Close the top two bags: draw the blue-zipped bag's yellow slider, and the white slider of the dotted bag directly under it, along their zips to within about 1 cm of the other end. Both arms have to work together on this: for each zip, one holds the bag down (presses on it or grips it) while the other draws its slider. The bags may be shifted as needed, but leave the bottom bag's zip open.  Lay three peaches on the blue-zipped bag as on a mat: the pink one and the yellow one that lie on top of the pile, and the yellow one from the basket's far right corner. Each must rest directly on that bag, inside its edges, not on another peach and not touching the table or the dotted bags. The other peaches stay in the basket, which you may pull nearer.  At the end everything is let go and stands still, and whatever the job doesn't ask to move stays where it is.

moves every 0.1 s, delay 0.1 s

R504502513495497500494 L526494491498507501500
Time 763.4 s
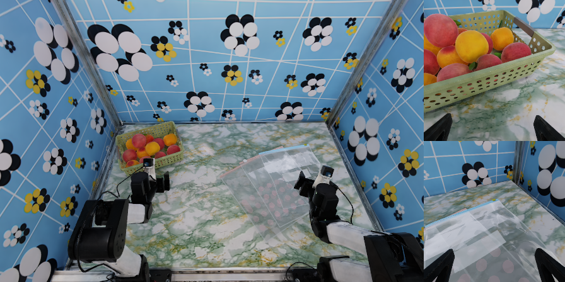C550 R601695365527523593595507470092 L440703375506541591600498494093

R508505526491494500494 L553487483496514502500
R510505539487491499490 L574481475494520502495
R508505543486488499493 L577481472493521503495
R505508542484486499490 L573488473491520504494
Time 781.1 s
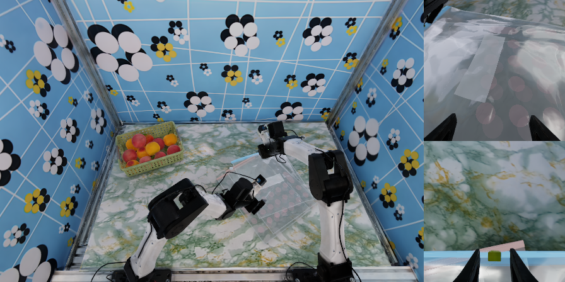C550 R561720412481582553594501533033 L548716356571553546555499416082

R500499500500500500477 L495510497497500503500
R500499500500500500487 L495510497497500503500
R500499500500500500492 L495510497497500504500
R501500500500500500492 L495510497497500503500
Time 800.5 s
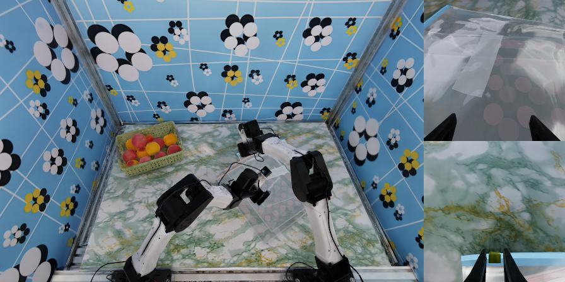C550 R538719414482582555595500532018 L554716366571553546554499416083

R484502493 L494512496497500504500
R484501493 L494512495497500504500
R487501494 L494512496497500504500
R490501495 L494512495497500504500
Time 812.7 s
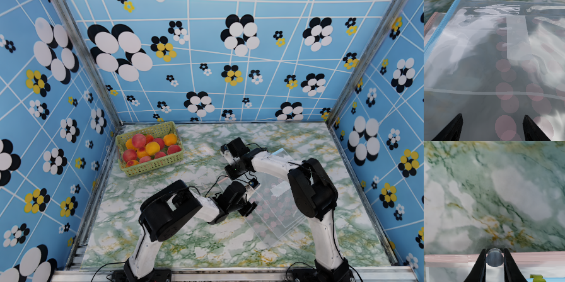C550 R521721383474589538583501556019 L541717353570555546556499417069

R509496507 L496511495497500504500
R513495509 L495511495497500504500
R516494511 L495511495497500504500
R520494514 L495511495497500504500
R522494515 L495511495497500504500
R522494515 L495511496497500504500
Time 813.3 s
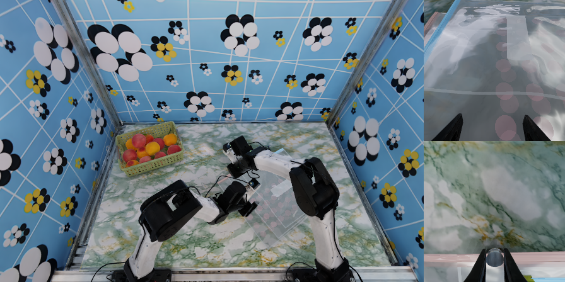C550 R525721385473589538583501556019 L541717353570554546556499417069

R522494516 L494512496497500504500
R521494516 L494511496497500504500
R521494516 L494511497497500504500
R521494516 L494511497497500504500
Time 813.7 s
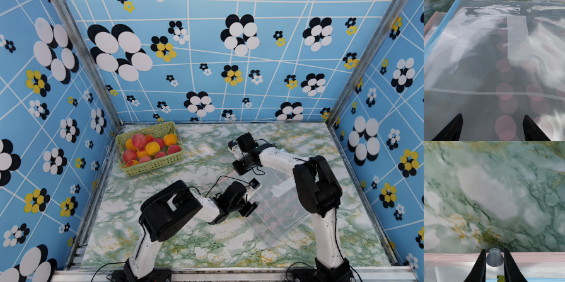C550 R531721389474589538583501555019 L541717352570554546555499417069

R521494516 L494511497497500504500
R521494517 L494511497497500504500
R521494517 L494511497497500504500
R521494517 L494511497497500504500
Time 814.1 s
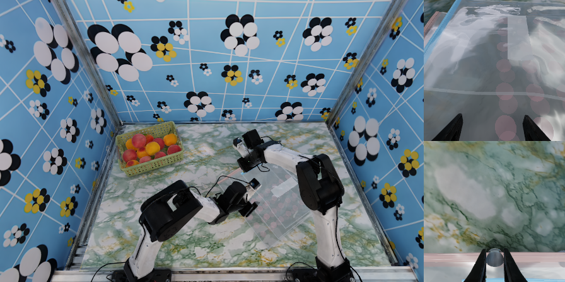C550 R536721393474589537583501555019 L542717352570554546555499417069

R521494517 L493511497497500504500
R521494517 L493511497497500504500
R521494517 L493511497497500504500
R521494517 L493511497497499504500
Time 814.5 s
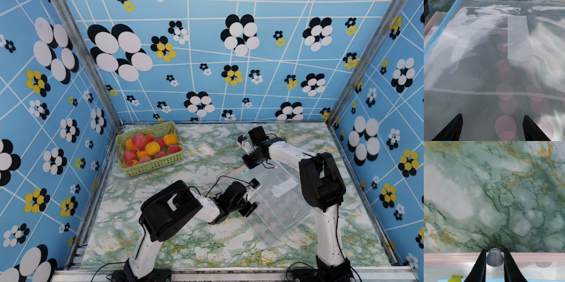C550 R542721396474589537583501555019 L542717352570554546555499417069

R521494517 L493511497497499504500
R521494517 L493511497497500504500
R521494517 L494511497497500504500
R521494517 L494511497497500504500
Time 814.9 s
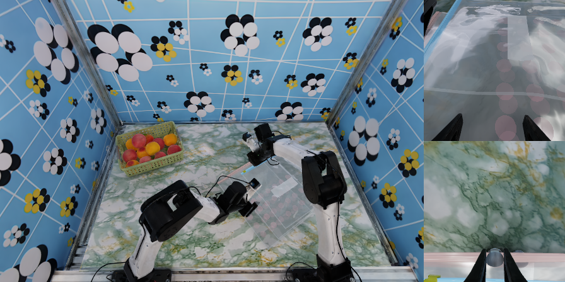C550 R547721400474589537583501555019 L542717352570554546555499417069

R521493517 L493511497497500504500
R521493517 L493511497497500504500
R521494517 L493511497497500504500
R521494517 L493511497497500504500
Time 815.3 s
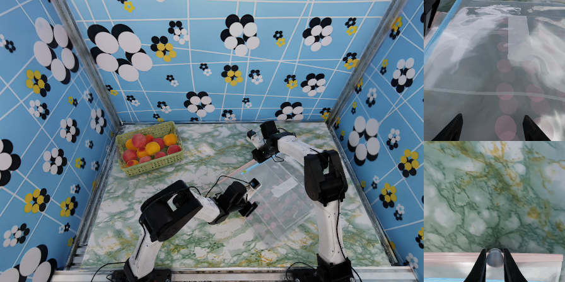C550 R553721404474589537583501555019 L542717352570554546555499417069

R521493517 L493511497497500504500
R520493517 L493511497497500504500
R520493517 L493511497497500504500
R518493516 L493511497497499504500
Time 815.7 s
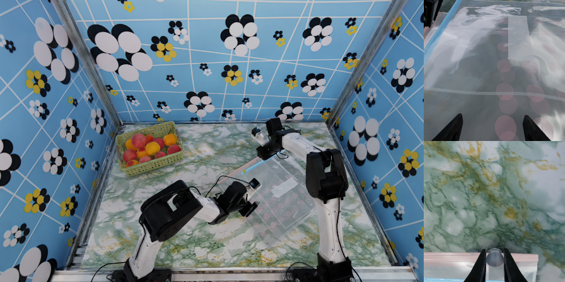C550 R559721407474589537583501555019 L542717352570554546555499417069

R516493514 L493511497497500504500
R513493512 L493511497497500504500
R510493511 L493511497497500504500
R507494509 L493511497497499504500
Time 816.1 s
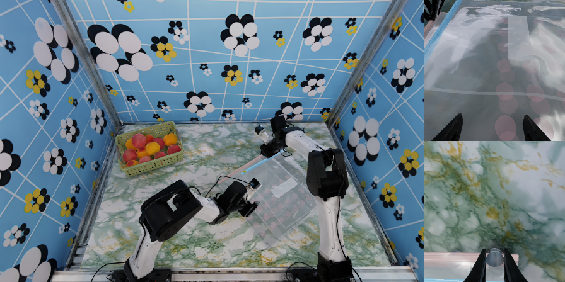C550 R563721410474589537583501555019 L542717352570554546555499417069

R505494507 L493511497497500504500
R504494506 L493511497497500504500
R503494506 L493511497497500504500
R503494506 L495499498499500502500
R503494506 L497486500501499499500
R503494505 L499474501502499497500
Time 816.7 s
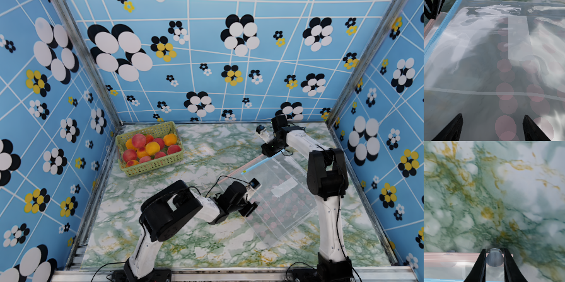C550 R564721411474589537583501555019 L542717352570554546555499417069

R501494504 L500463502504500495500
R501495504 L502464503504500494500
R500496503 L504466505505500493500
R499498501 L507466507506500492500
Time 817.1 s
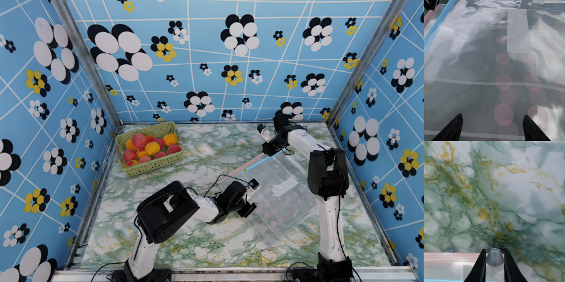C550 R565720412474589537583502555019 L540717351568558545555499417069

R498499500 L508466507506500492500
R498499500 L508466508506500491500
R498499500 L508465508506500491500
R498499500 L508467508507500491500
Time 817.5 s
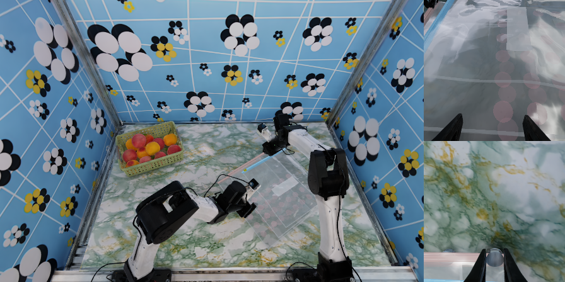C550 R565720412473589538583502555019 L539716351568559544555499417069

L510468508507500491500
L511472508506500492500
L510476508506500493500
L509481507505500494500
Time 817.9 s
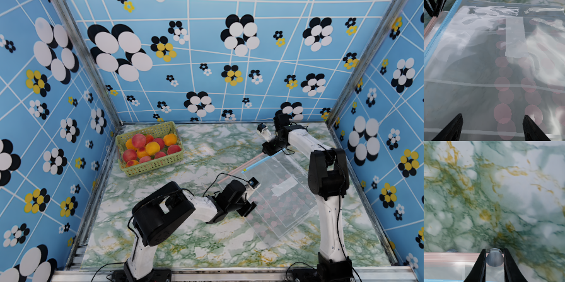C550 R564719412471588537583504556019 L539713351569556545555499417069

L508485506504500495500
L506489505503500496500
L504492503502500498500
L503495502
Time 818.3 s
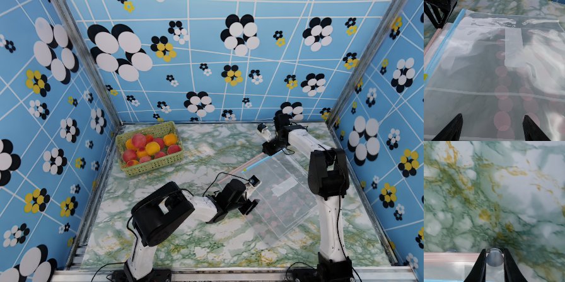C550 R564719412472588537583503556019 L541709352571552547555499417069

L501498501
hold
L499502500
L499502499
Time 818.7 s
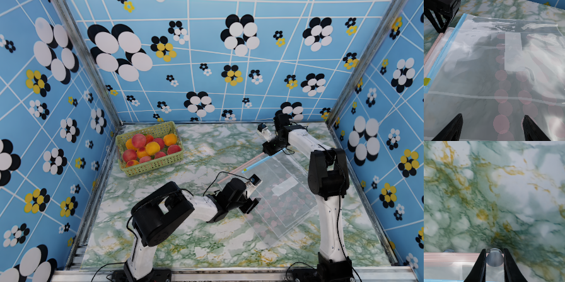C550 R565719412473589538583502555019 L542708353572551548555499417069

L499502499
hold
L499502500
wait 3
R500500500500499500521 L487488492
R500500500500499500521 L475474484
R500486499500499500515 L462466485498497502500
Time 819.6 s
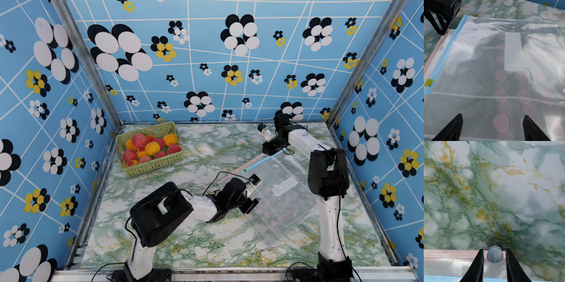C550 R565719412473589538584502555031 L540706352572550548555499417069

R500472499 L456468490496495504500
R509459491 L448483508491489509500
R517451483 L439498519486485513500
R531449468500500500500 L435506528483482516507
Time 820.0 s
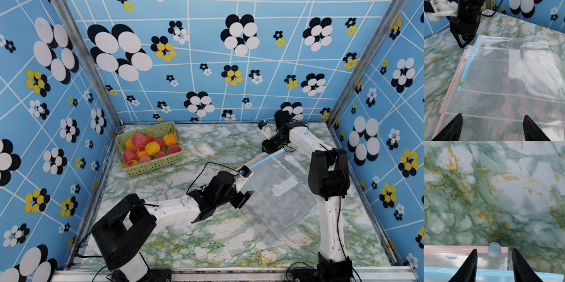C550 R565714412473588538583502555039 L529688352570548553560499420069

R542451458500501500500 L436502532482481516507
R546462452501505501500 L437500532483480514507
R544471453502508501500 L436501530483479513500
R538481457504512501500 L436507525483479511500
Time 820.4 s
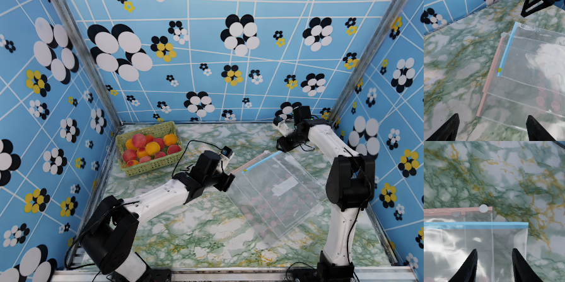C550 R579698401476588542587500550039 L511683365552561559576498435077

R535484464508516501500 L438510523484478509500
R536485469510519501500 L439515522485477507500
R540483472512522501500 L441519521486476506500
R542481474513523500500 L442523521487475504500
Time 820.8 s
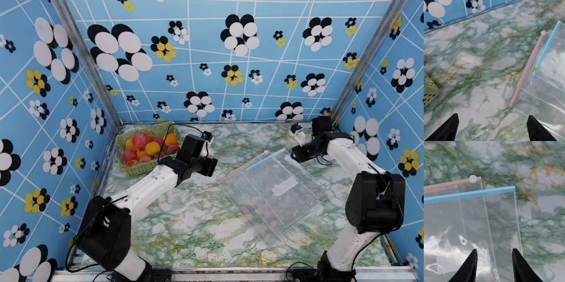C550 R590694386482586549593499536039 L492679376535569563589497454078

R543481473513524500500 L443525522488474503500
R542482473512524500500 L443523523489474502500
R543483472512524500500 L444520524490473502500
R543485471511524500500 L444519524490473502505
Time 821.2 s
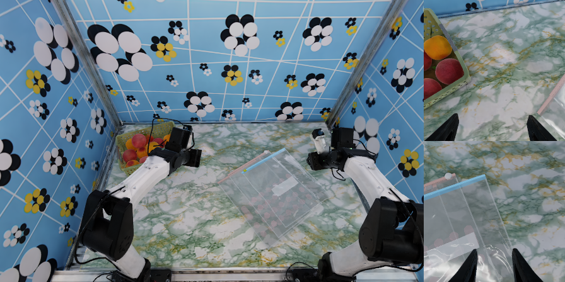C550 R603689376495579561599496513039 L475682384517574565598496479078

R543486470511524500500 L444519524490473501505
R543486470511524500500 L443520523490473501500
R543486469511523500500 L442522521489473501500
R541487469510523500500 L444522520489473501500
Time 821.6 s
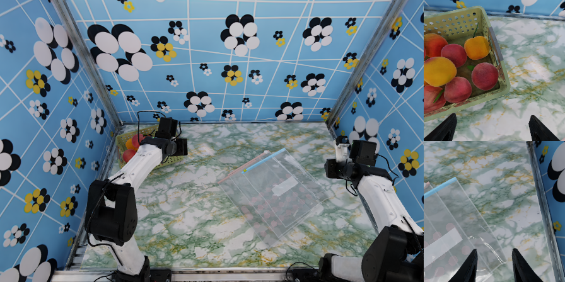C550 R616684366511572568599496488039 L458682394500577564600495506082

R540487470510522500500 L445522519489474501500
R535489473509519500500 L450522515490476501500
R531491476508517500500 L455523511490478501500
R524494482506514500500 L464523505490482501500
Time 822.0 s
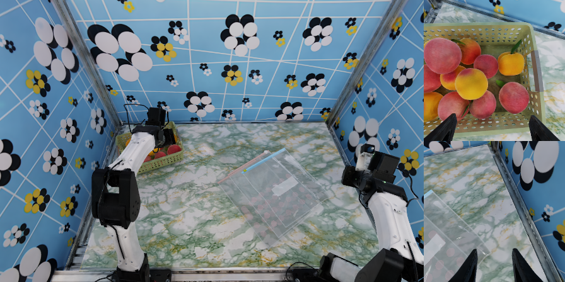C550 R628680356526566570594499466039 L442683403486579559595495530082

R519496486505511500500 L472522503490486501500
R514498491504508500500 L481521498491490501500
R510499494503506499500 L487521495492493501500
R506499497502503499500 L491521493492495501500
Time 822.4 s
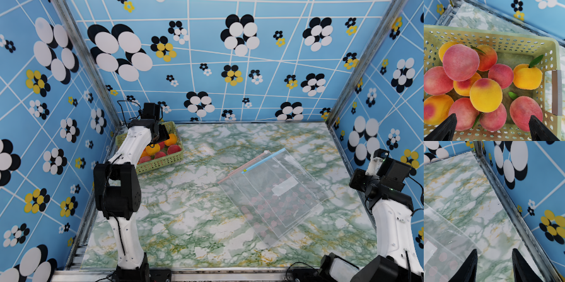C550 R634678351534563570590501456039 L435684406479581555591495542082

R505500499 L493520494493497501500
R504500499 L493519495494497502500
R504500499 L493519496494497502500
R504500499 L493519496494497502500
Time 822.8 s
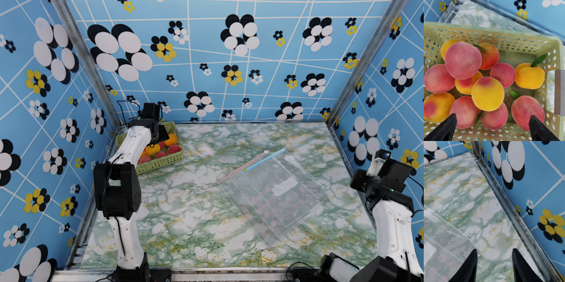C550 R634678351534563570589501455039 L435684406478582554590496543082

R503500499 L494518496494498501500
R502500500 L496512497496499501500
L498503498
hold
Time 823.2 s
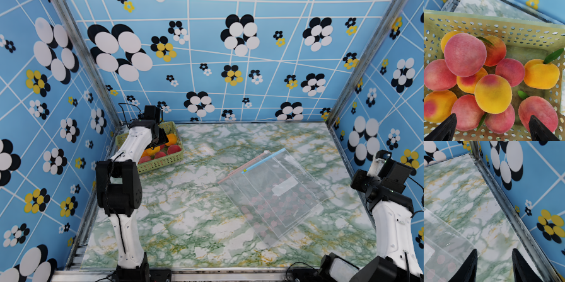C550 R635678351535562570589501454039 L433689405476584549589499545082

hold
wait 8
L498512505
L494526509
L492536512
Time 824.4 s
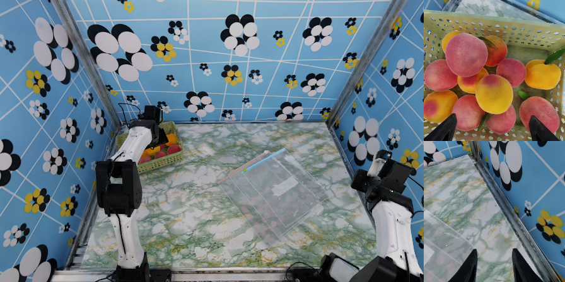C550 R635678351536562570589501454039 L433689405476584549589499545082

L491546512
L492543509
L495534508
L497525507
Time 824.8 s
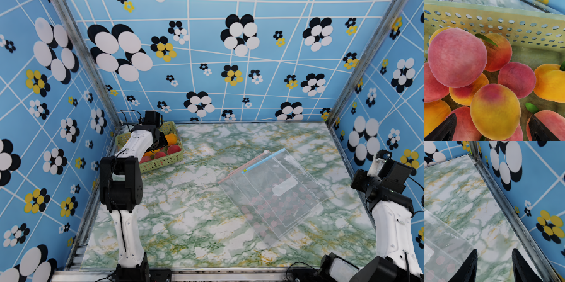C550 R635678351536562570589501454039 L430699408475584548589500546082

L498522507
L498521504
L498522501
L498519499
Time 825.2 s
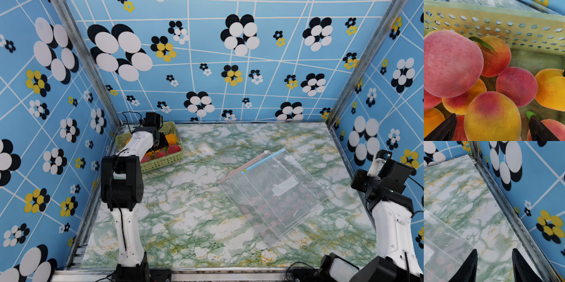C550 R635678351536562570589501454039 L430701410475583550589499546082

L498517499
L498516499
L499516498
L499516498497501499500
L499516498497501499500
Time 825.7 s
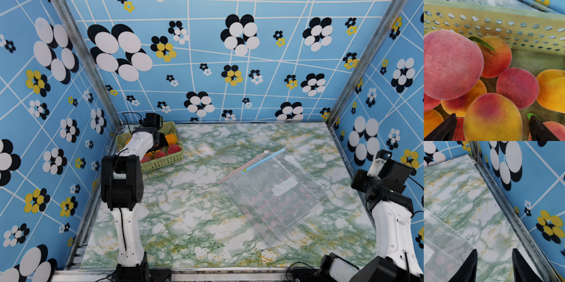C550 R635678351536562570589501454039 L430702410475583550589499546082

L500515498
L500510498
L501503499
L501499501
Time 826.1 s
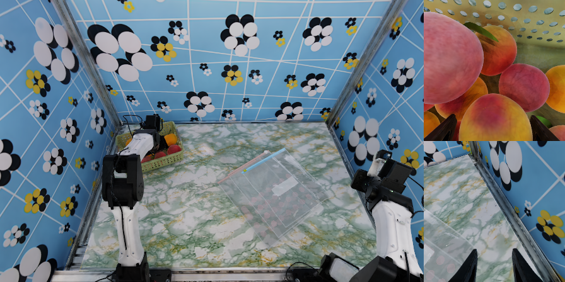C550 R635678351536562570589501454039 L429706409476584548589500545082

hold
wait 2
L500499500501500500495
L500499500500500500495
L500499500500500500493
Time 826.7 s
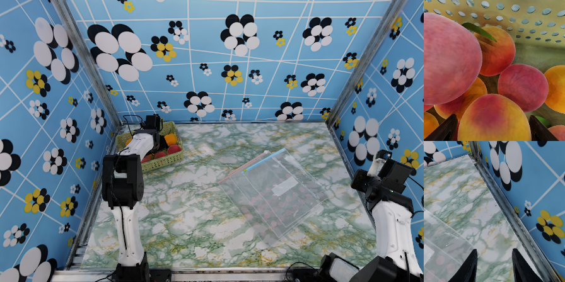C550 R635678351536562570589501454039 L430706410476584549589499545079

L500498500500500500493
L500498500500500500493
L500499500500500500493
L500499500500500500493
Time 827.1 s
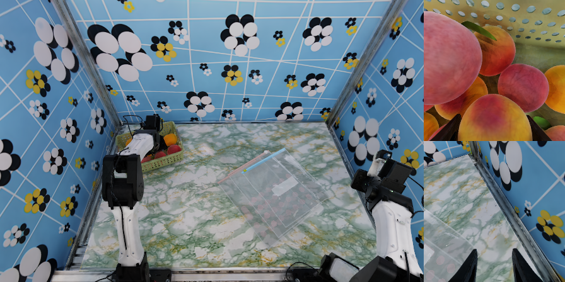C550 R635678351536562570589501454039 L430706410476584549589499545069

L500498500500500500493
L500498500500500500493
L499498500500500500493
L499498500500500500493
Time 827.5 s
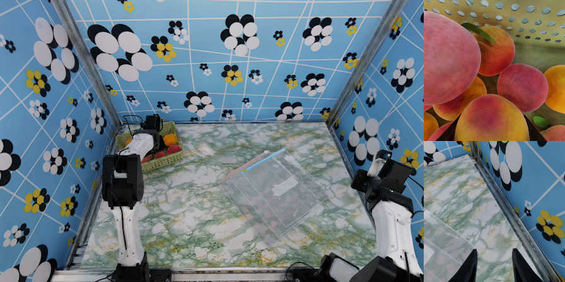C550 R635678351536562570589501454039 L430706410476584549589499545062

L500498500500500500493
L500499500500499500495
L500498500500500500506
hold
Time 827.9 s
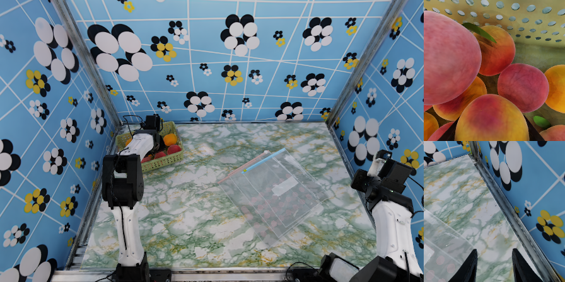C550 R635678351536562570589501454039 L430706410476584548589499545061

hold
L500483502504500500500
L500468503508500501500
L499453503511500501500
L499441504514499501500
L499438502514499501500
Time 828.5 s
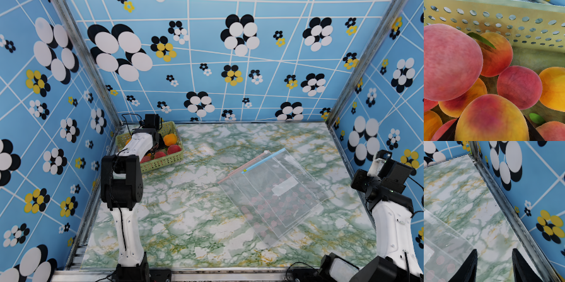C550 R635678351536562570589501454039 L430701410476582552589498545061

L499444501513499501500
L499460500509499501500
L499471500507499501500
L499481500505499501500
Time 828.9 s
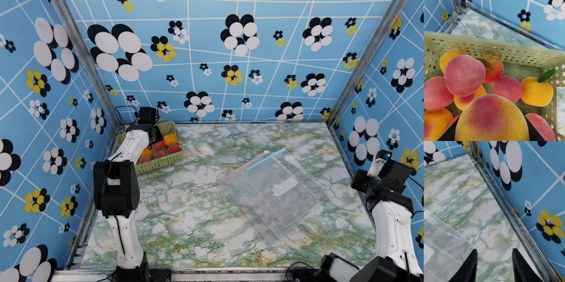C550 R635678351536562570589501454039 L430688410476577560589493544061

L499484501504499501500
L499484501504499501500
L499484501504499501500
L499484501504499501500
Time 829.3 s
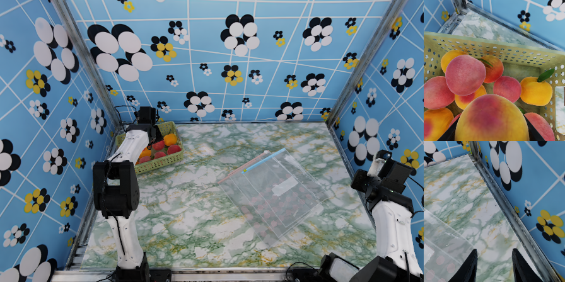C550 R635678351536562570589501454039 L430688410476577560589493544061

L499483502505499501500
L499484502505499501500
L499487502504500501500
L500493502
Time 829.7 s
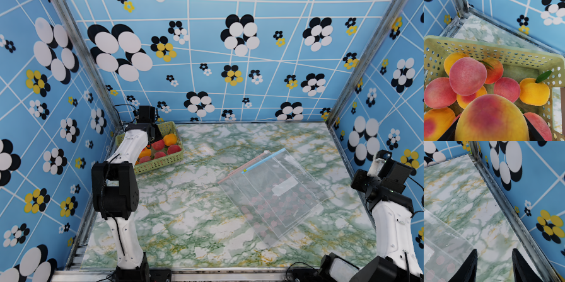C550 R635678351536562570589501454039 L430685410476575561589493545061

L501499502
L501501502
L501502502
L501503501
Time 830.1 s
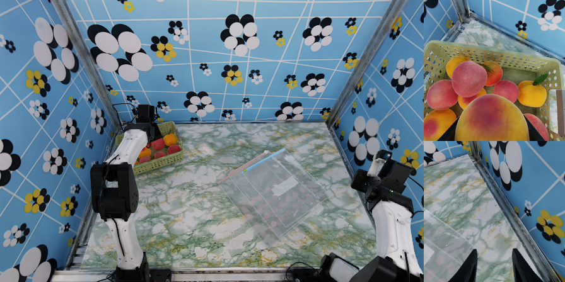C550 R635678351536562570589501454039 L429683410475574563589492545061

L501503500
L501503500
L501503499
L501504499
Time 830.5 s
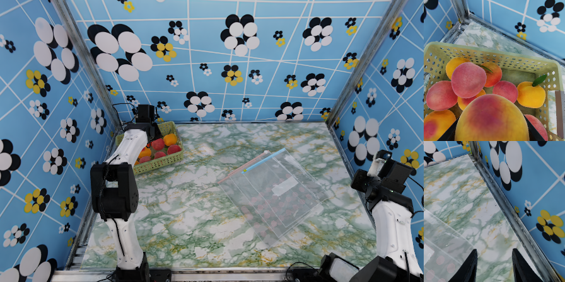C550 R635678351536562570589501454039 L429683411475573563589492544061

L500504499
L500504499
L522503490498506501500
L545502480498512501500
L563500472497517501500
L572492470499520501500
L570489472501519501500
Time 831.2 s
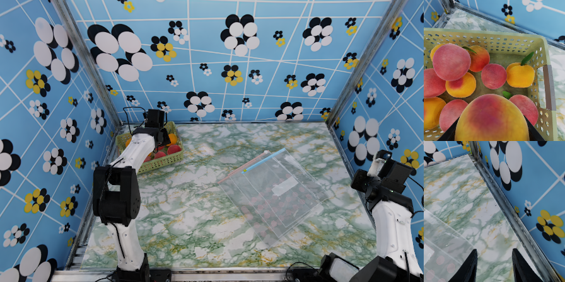C550 R635678351536562570589501454039 L443684405482576563594495534061

L566494470500519501500
L565499470498519501500
L565502470498519501500
L565504469497520501500
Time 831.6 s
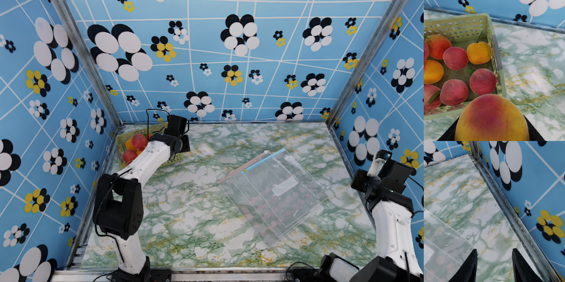C550 R635678351536562570589501454039 L466682396495575566599496512061

L566506466497520501500
L566507466497521501500
L567508465497521501500
L566508465497521501500
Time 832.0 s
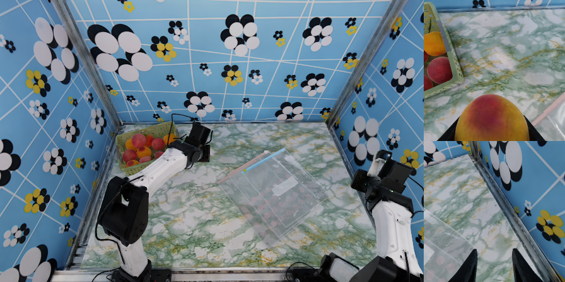C550 R635678351536562570589501454039 L488683386508576564599498489061

L567509466497521501500
L567512467496521502500
L569514469495521502500
L570515470495522502500
